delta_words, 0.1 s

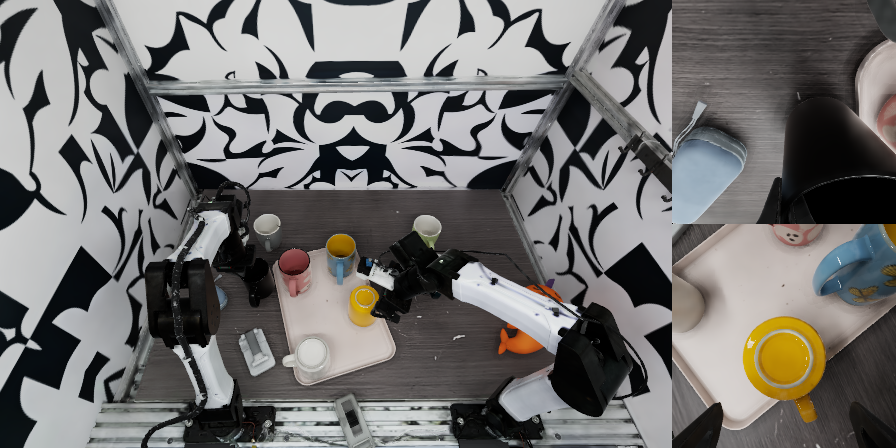R 111 760 375, -45 88 16, 35 1 94, 93. L -261 801 466, 0 100 -2, 100 0 1, 7. Camera 893, 0 78 62, 100 0 0

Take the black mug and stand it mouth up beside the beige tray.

R left 5 down 4 away 4 tipaway 1 tipleft 1 open 1 L close 7
